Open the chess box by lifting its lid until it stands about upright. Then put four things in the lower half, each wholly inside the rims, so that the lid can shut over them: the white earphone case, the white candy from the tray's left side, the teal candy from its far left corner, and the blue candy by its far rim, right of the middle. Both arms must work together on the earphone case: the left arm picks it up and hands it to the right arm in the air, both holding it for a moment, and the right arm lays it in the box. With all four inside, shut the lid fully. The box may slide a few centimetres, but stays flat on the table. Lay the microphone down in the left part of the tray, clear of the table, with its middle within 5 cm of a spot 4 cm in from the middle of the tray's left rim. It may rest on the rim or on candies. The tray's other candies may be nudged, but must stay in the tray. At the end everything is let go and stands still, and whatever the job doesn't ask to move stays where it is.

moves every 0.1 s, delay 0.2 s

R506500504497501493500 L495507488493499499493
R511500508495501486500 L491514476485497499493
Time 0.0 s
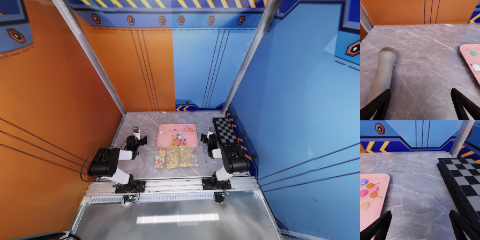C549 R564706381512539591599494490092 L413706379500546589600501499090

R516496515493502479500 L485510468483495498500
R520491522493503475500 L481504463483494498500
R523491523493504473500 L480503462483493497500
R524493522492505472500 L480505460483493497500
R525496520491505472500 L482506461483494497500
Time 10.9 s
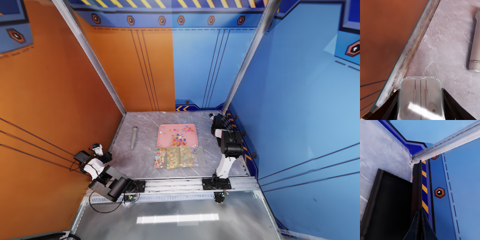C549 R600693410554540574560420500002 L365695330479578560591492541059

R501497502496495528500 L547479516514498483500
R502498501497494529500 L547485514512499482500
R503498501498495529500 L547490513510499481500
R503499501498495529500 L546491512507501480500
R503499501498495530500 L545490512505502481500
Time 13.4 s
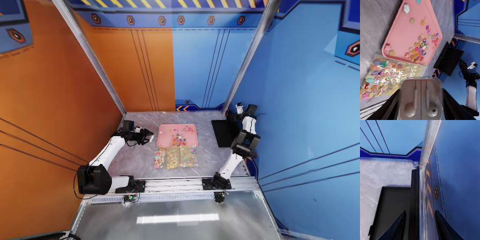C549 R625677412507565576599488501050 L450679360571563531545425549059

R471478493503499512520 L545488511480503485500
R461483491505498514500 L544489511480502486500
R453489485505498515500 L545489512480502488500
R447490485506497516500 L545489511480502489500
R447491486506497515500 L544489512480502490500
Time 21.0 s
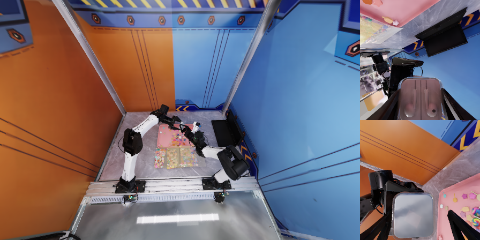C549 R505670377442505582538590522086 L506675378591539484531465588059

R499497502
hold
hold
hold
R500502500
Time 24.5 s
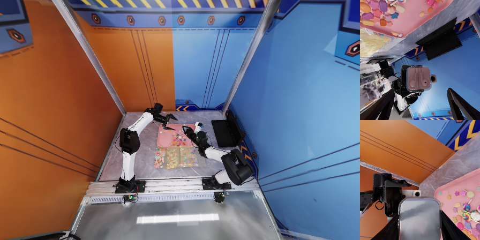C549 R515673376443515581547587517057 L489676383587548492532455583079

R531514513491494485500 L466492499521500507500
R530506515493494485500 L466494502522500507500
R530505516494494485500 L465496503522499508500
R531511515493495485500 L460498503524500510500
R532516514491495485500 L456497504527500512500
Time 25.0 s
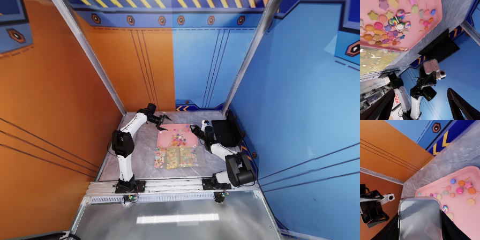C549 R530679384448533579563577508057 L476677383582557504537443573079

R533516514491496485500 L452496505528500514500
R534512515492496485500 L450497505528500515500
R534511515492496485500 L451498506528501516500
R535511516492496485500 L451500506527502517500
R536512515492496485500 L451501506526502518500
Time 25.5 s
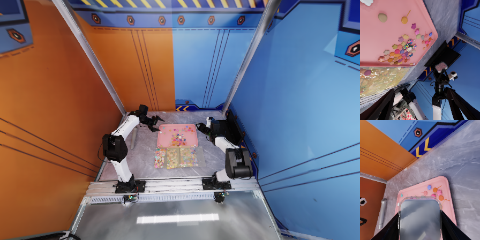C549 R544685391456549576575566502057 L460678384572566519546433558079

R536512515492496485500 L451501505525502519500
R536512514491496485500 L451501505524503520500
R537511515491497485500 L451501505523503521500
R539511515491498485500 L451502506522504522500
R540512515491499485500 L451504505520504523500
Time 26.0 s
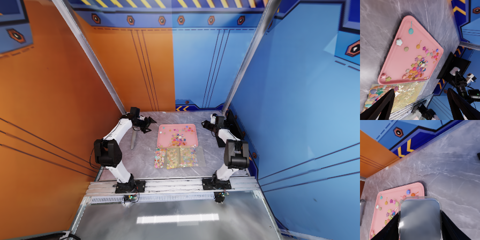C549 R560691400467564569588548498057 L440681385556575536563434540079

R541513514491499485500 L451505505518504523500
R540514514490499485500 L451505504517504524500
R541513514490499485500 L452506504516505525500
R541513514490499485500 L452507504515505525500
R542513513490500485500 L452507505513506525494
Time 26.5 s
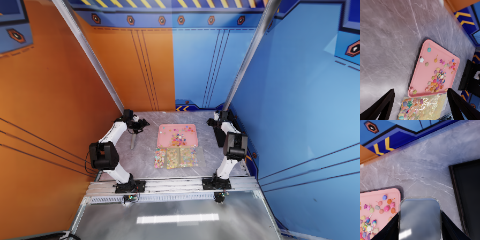C549 R575697409481575563595529495057 L423687386537581545580448529079

R542513512490500485500 L452508505511506526494
R542513512490500485500 L453509505510507526494
R542513513490500485500 L453512504508507526500
R541514515491500486500 L453516504505507526500
R541515516493501487500 L453518504504507526500
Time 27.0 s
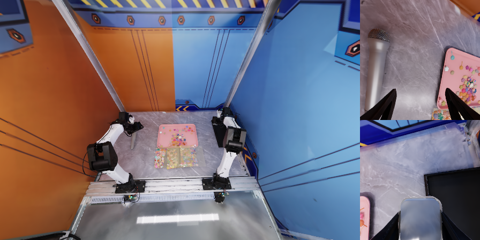C549 R589701416495582557599511493057 L409691387519585549592467520072

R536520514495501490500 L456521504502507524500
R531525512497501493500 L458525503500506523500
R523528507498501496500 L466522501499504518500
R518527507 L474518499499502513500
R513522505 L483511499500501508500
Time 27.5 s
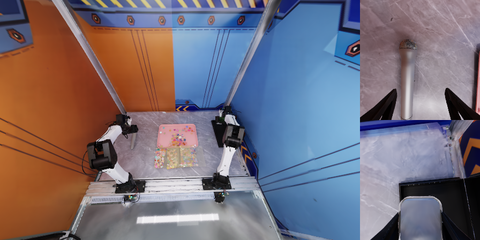C549 R601711422506585552600498493057 L395699387501588548599492513072

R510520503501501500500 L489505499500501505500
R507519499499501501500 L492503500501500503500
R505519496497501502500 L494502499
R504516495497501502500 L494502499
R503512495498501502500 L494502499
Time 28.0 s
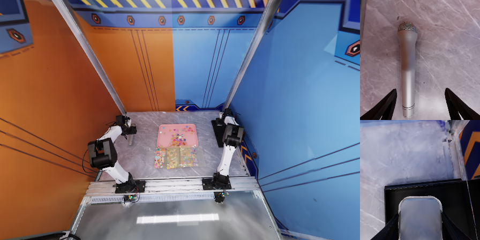C549 R603718424507584553600496493057 L392701387498588548599496511072

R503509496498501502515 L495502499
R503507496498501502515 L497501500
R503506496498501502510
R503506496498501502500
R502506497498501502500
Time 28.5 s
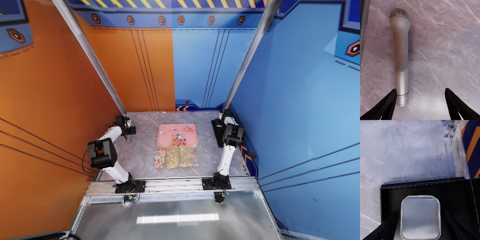C549 R604719423507585552600496493070 L390702387496588548599498512072

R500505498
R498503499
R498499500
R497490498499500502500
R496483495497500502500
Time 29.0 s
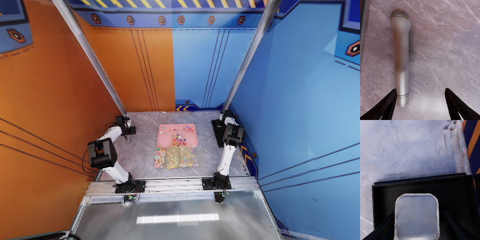C549 R605722422507586550600497492070 L390702387496588548599498512072

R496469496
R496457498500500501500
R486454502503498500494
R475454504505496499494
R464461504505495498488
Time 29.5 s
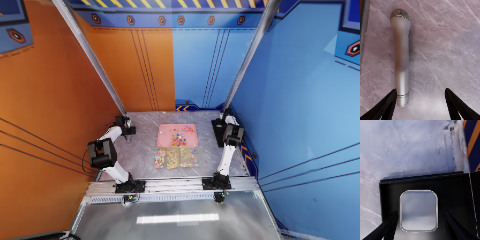C549 R604716421505588547600498493067 L390702387496588548599498512072

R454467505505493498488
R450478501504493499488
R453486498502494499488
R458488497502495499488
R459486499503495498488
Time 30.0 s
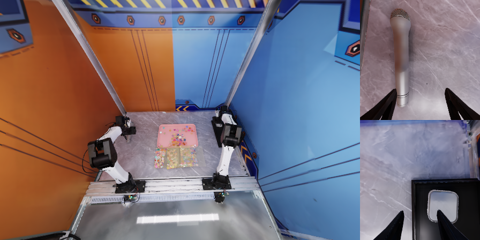C549 R586712421499588547600499504045 L390702387496588548599498512072

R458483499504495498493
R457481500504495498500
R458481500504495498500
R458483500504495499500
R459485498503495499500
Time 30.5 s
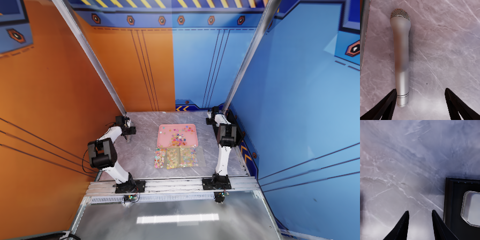C549 R570713420495589545599499513036 L390702387496588548599498512072

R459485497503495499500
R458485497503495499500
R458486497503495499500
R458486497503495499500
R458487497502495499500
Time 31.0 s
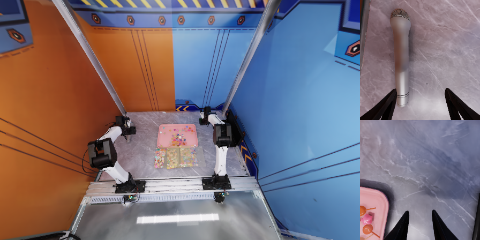C549 R551713418490589544597499524036 L390702387496588548599498512072

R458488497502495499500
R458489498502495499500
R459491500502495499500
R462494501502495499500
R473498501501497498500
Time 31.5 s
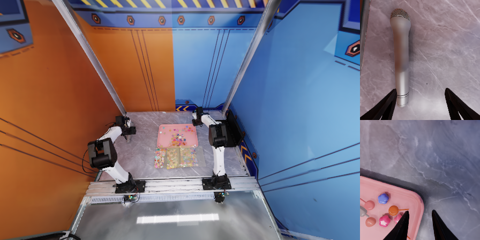C549 R535712416486589543594499533036 L390702387496588548599498512072

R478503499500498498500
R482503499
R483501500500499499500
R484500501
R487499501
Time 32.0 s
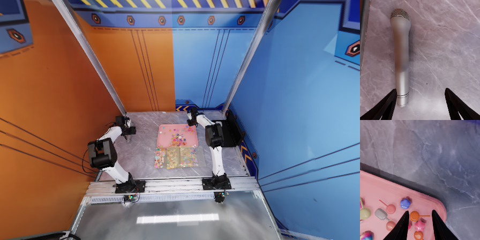C549 R524713415483589542592499539036 L390702387496588548599498512072

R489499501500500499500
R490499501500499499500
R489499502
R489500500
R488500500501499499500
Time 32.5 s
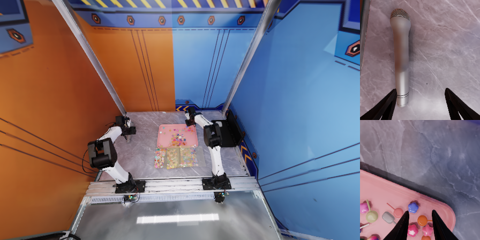C549 R521713416482589541591499541036 L390702387496588548599498512072

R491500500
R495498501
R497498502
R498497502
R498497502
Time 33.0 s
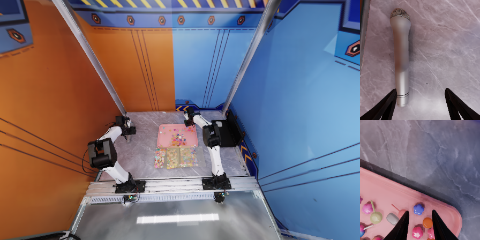C549 R519714415482589541591499542036 L390702387496588548599498512072

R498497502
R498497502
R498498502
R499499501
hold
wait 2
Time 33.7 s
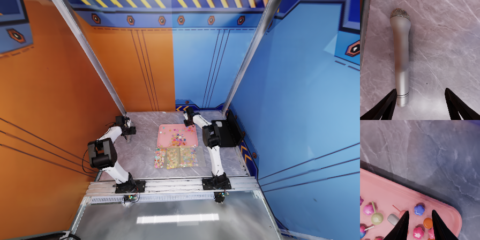C549 R518713415483589542591498541036 L390702387496588548599498512072

R499505500502500501500 L494500507499500500500
R499509499504500501500 L488501515
R500518495502500501500 L480500526
R501521492 L476503533498500500500
R499510496 L482506525
R499506498501500500500 L487506521
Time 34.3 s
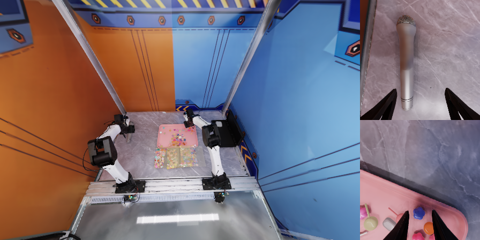C549 R519719414483589542591498541036 L383701394494588548599499514072

R499505498 L490506517498501499500
R500507496 L490505519
R501508495498500499500 L490506517
R501509494 L494507512
R501509493 L496506511
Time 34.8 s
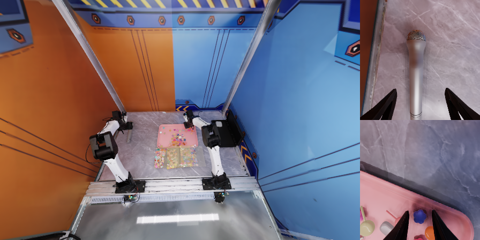C549 R518719415483588544591497541036 L379700399493588547599499515072

R501509493 L497505510499501499500
R501509493 L496505512
R502509494 L495505512500500499500
R502509494 L494506512
R502508494 L494506512
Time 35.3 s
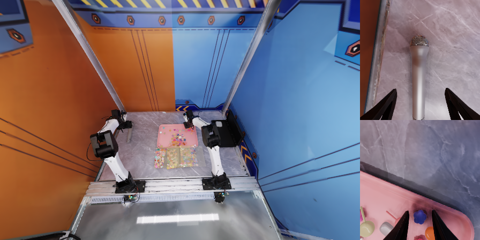C549 R518720415483588544591497541036 L377700402493588547599500515072

R501505495 L496506510
R501502497 L498507507
L500508505
L500507505
L500507505
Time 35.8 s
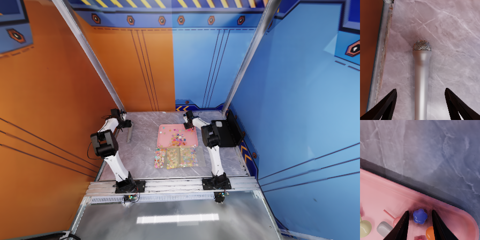C549 R518722414483589543591497541036 L376700404493588547599499516072

L500507505
L500507504
L500504503
L500500502
L500498502
hold
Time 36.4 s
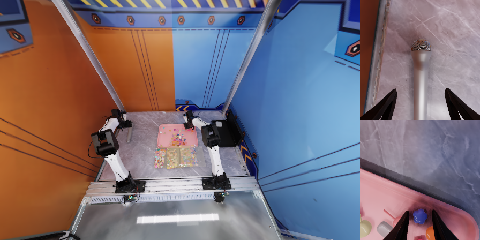C549 R518722414483589543591497541036 L376702405494588547599498515072

hold
hold
hold
R500501499500499500476
R500501499500499500476
R502500499500500500487
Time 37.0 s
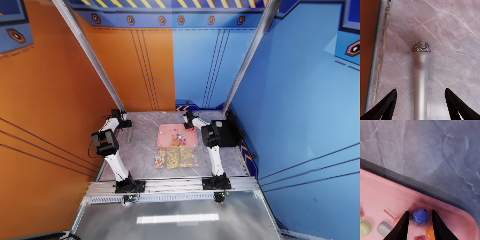C549 R518722413483589543591498541021 L376702405494588547599498515072

R502500499499500500495
R502501499499500500495
R501500499499500500495
R501500499499500500505
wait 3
R502494495498500499500
R504488491496500498500
R504475491496500498500
R503461492
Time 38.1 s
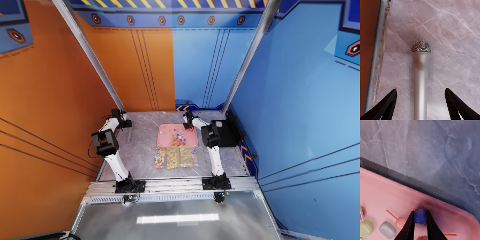C549 R518722412483590541591498541017 L376702405494588547599498515072

R509451499502499500500
R514440508508500502500
R526443514512501504500
R536451516513502504500
R538464513512501503500
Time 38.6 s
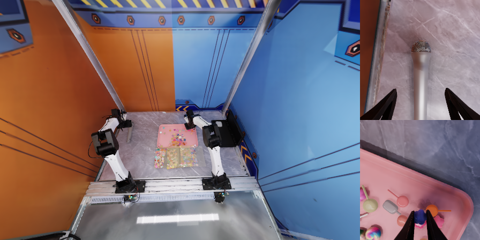C549 R525714408487593535592498540017 L376702405494588547599498515072

R538477509510501503500
R535480508510500503500
R533478509510500503500
R535474511512500502500
R536472512512500502500
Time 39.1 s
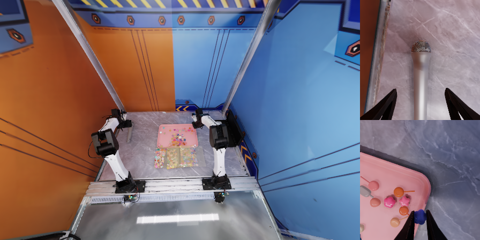C549 R543714406488593534594499534017 L376702405494588547599498515072

R536473511512500502500
R537474511512500502500
R538476510511500501500
R537476510511499501500
R537476510511499501500
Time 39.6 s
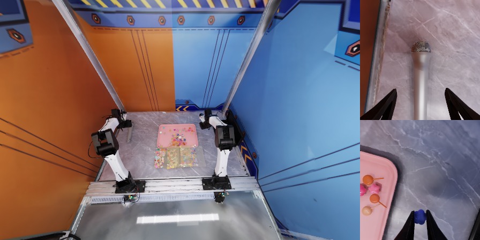C549 R561714404489593535596500529017 L376702405494588547599498515072

R537477509511499501500
R537477509511500500500
R538477509511500500500
R539477509511500500500
R539478508510500500500
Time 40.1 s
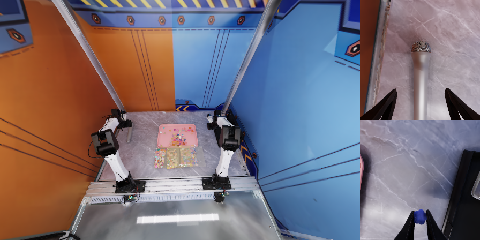C549 R576714403490593536597500525017 L376702405494588547599498515072

R541478509510500499500
R541478511510500499500
R540484515511500498500
R539491518512500498500
R528504519511499498500
